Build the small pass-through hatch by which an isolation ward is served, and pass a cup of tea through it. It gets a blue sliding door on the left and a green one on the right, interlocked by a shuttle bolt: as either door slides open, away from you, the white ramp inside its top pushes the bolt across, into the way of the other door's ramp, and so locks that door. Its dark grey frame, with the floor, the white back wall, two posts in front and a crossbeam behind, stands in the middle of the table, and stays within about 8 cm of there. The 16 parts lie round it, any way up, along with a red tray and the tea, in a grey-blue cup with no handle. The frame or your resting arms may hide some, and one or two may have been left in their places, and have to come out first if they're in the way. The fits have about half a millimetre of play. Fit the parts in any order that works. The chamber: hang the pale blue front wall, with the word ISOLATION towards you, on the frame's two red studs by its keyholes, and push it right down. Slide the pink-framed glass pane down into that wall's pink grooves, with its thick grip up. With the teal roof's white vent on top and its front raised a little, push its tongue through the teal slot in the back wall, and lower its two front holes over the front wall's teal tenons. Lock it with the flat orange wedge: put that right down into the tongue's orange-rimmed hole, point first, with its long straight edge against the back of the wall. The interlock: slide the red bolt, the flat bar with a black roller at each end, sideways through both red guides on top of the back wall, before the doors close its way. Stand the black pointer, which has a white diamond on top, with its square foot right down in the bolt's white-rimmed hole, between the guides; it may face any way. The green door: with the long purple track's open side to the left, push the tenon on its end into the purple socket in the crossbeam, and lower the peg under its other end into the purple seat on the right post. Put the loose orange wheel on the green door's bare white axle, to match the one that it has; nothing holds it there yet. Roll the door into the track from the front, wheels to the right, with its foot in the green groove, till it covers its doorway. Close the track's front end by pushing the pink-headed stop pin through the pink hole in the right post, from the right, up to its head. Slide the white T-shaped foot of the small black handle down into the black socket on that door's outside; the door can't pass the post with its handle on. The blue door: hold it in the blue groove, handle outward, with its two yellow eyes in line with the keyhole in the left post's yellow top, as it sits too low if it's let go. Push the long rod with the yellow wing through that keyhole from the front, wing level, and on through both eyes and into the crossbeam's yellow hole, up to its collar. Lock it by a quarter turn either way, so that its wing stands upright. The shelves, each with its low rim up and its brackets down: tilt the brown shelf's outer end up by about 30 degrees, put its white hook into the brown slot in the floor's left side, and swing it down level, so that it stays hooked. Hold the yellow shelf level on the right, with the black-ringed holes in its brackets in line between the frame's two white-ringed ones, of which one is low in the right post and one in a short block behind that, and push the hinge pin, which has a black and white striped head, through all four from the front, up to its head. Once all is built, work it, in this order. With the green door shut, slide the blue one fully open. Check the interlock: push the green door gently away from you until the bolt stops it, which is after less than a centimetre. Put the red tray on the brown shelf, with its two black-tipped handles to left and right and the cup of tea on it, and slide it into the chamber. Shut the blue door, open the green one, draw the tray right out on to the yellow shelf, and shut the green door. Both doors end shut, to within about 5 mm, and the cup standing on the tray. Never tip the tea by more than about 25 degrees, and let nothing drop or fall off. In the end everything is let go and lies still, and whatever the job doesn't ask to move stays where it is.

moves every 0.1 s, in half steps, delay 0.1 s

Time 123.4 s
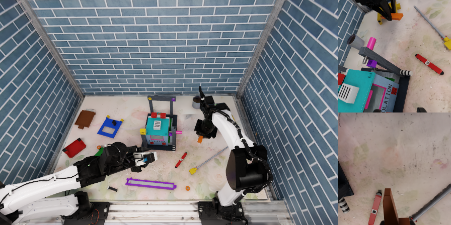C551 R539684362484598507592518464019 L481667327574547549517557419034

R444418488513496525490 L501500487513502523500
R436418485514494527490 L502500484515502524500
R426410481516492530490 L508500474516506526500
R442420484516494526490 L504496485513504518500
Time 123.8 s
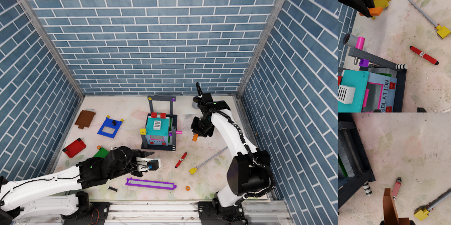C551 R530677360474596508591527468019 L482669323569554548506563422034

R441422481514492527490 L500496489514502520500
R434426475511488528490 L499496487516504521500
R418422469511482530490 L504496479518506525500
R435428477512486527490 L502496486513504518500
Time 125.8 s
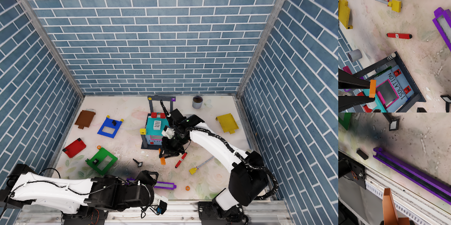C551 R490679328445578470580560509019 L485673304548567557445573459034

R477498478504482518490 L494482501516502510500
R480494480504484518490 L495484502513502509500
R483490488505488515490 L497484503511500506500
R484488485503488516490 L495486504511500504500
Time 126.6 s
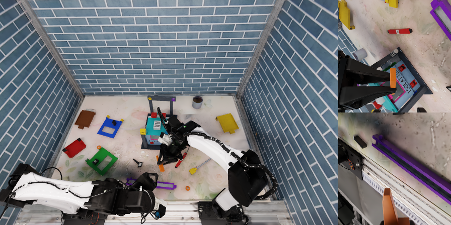C551 R488684323445575464576563515019 L484672303545566560439572467034

R487478486503492516490 L499486503508500503500
R489476490504494514490 L497486503507500501500
R490476493504494514490 L497486503505498502500
R489474494504494514490 L499486503
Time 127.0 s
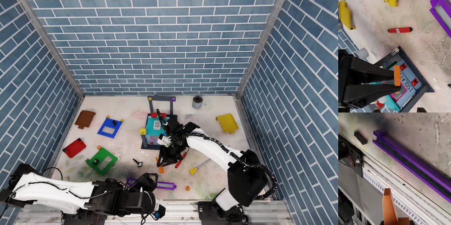C551 R487684322445574462575564516019 L484671303545565561437572469034

R489474494504494514490 L499488503
R489474496506496513490 L499494503
R492476497505496511490
R495480498504498509490
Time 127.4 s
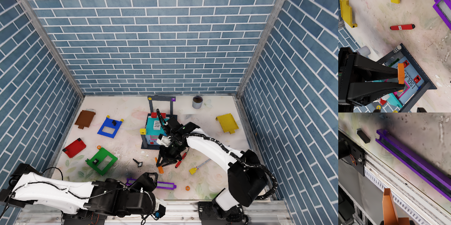C551 R487683322443573462573566517019 L484670303544565562437572470034

R496486500502498505490
R498492501
R498496501
hold
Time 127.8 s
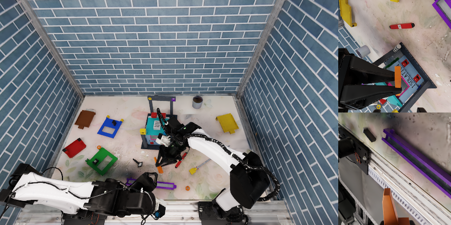C551 R486681321441571462571568518019 L484670303544565562437572470034

R499496503
hold
hold
hold
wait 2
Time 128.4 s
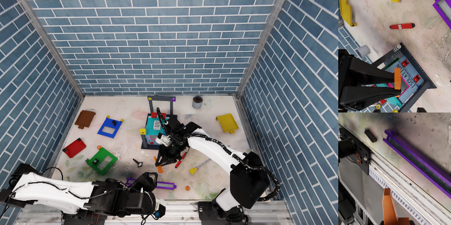C551 R486681321441571462570568519019 L484670303544565562437572470034

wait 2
L507508510
L512516521
L519528533
L521540537
L520546535
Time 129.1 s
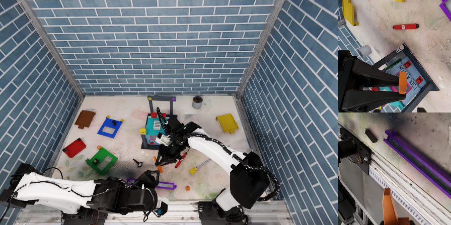C551 R486681322441571462570568519019 L487672307544564563439573469034

L515536519
L516530515
L513526514
L510530517
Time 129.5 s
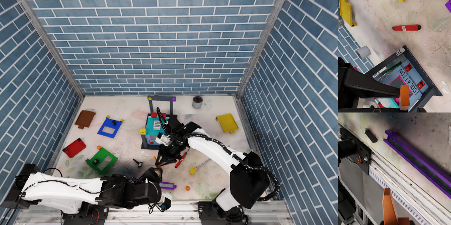C551 R486681322441571462570568519019 L489674310545564563439573469034

L506532517
L503528512
L505528511
L504528514
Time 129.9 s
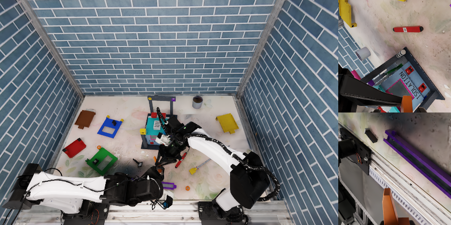C551 R486681322441571462570568519019 L490676311545564563439573470034

L504530514
L500528511
L498522505
L495520504
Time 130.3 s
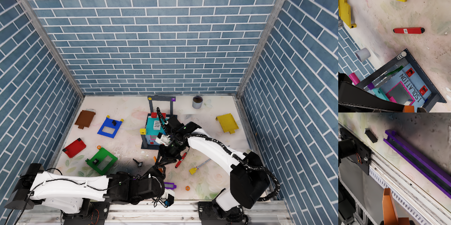C551 R486681322441571462570568519019 L492678313545564563439573470034

L495520504
L494520505
L493520503
L495516502
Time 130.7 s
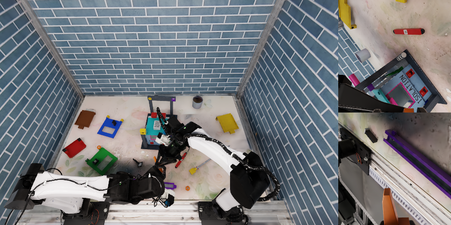C551 R486681322441571462570568519019 L491679313544564562438572470034

L498508501
hold
hold
hold
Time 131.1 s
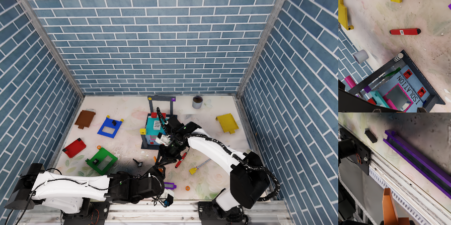C551 R486681322441571462571568519019 L491680313545565562437572470034

L498500501502500499465
L498500501502500499465
L498500501502500499487
L498496501502500499493
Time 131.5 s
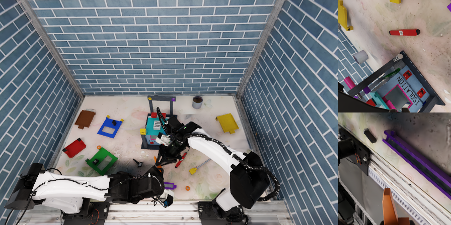C551 R486681322441572463571568519019 L491681313545565562437572470007

L498496501502500499493
L498496501502500499493
hold
hold
hold
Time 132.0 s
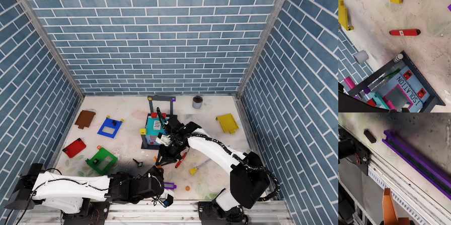C551 R486681322441572463571568519019 L491681313545564562437572470007

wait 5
R499500498500500500515
R499500498500500500515
R499500498500500500514
hold
L501504497
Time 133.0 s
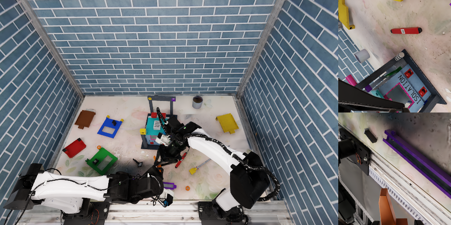C551 R486681321441572462571568519033 L491680314545564563438573471007

L501504497
R511490506
R524480513
R540458521
R554444526
R546456514
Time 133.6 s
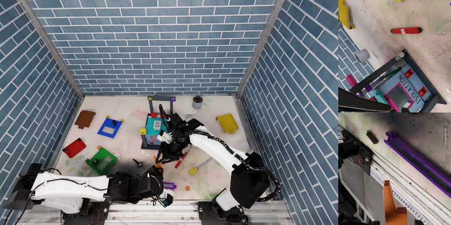C551 R490675326440572465571568519033 L491680314545564563438573471007

R529458520495500504500
R517460532493502510500
R509454549493506514500
R505458564497510517500
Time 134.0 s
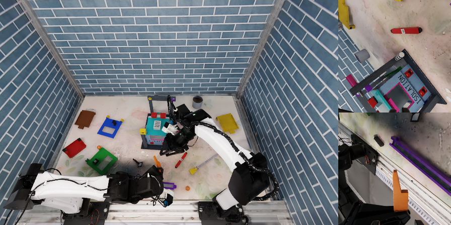C551 R493667332436569467568571516033 L491680314545564563438573471007

R504464566502512519500
R503468575505514520500
R502480554505510515500
R504482562507510515500 L503500503497496499493
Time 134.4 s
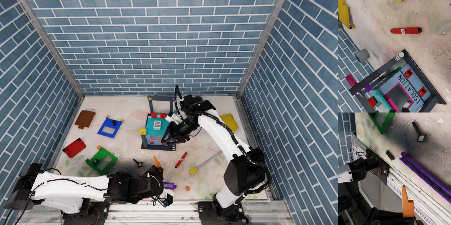C551 R494662342428564473563577512033 L491680314545564563438573471007

R510484570509512516500 L506496508496494495493
R514480590510518517500 L508494512495490494493
R511486568508512514500 L509490511497492493493
R511488568508512514500 L515480519494488487493
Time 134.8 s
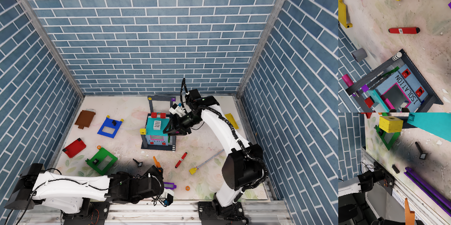C551 R496659353422560481559580510033 L490681314543565563439572468007

R516490574509514516500 L521470528492482482493
R524492592510518517500 L525464535492478477493
R520496572508514514500 L520470526494484481493
R515502572507512515500 L518472525491482480493
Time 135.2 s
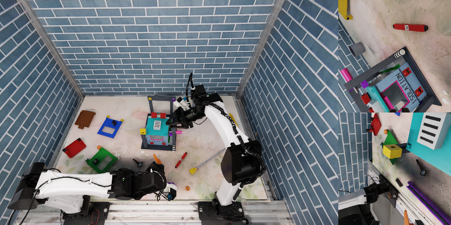C551 R500659363417555490555583508033 L492679318542564565447575460007

R517506576505510515500 L520470530490480478493
R524510592504514518500 L525462537490476474493
R527526598500514520500 L524462539490474474493
R521536589497512523500 L523462540489474472493
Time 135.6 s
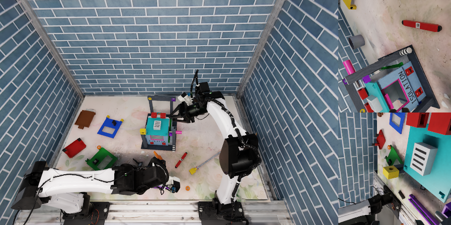C551 R503661375413549495549587504033 L494676323541563566459577452007

R516540585494508525500 L521462541489474472493
R510550576490506526500 L518462545489472472493
R505558570488504527500 L519460546489472472493
R502556558487502525500 L517464543489474472493
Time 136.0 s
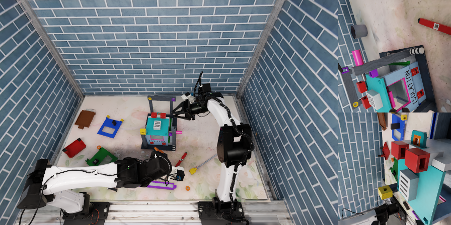C551 R505670386408539496539592496033 L496672329538561569476579444007

R507544550491502524500 L518462549490472469493
R512534545494502520500 L516460554489468466493
R513514534500502515500 L517454562489464461493
R511502524505502511500 L517454567488462459493
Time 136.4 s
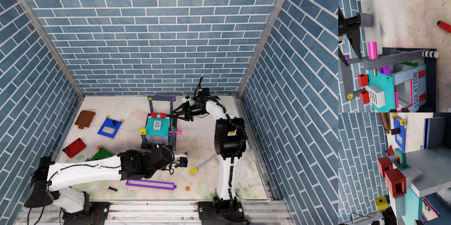C551 R506678392405530495530595489033 L497667339535559573500578437007

R506496513503500507500 L513456567488462459493
R504498509 L511456568488462459493
R506502508 L507460569490464458493
R506504508 L505460570490464458493
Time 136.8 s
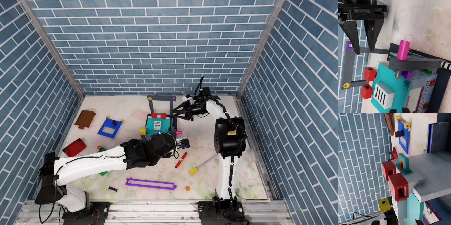C551 R506677393404528495528595491033 L498662349531557576527572436007

R505508506 L504462571492464458493
R504506505 L504460571492464458493
R503504501 L502462572494464457493
L498462573494464457493
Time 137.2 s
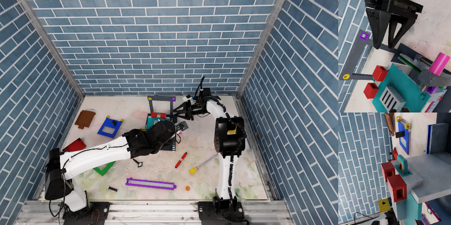C551 R506677393404527495528596490033 L497658359527555579548563440007

L494466573494462457493
L492466574494462457493
L490470570494466459493
L490474561496470462493
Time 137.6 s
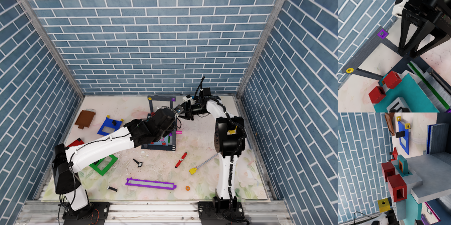C551 R506677393404527495528596490033 L495654371521553583573548451007

L493480552499476468493
L499482536500484476493
L501482530500488480493
L502480530503490481493
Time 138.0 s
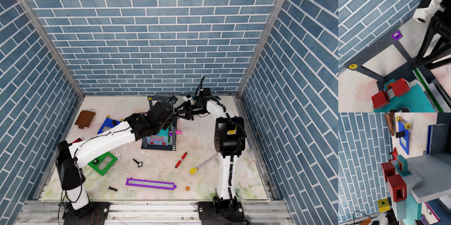C551 R506677393404527495528596491033 L493654375518552583581541457007

L501480532503490481493
L499482531502490484493
L501480532503490483493
L502480530503490483493
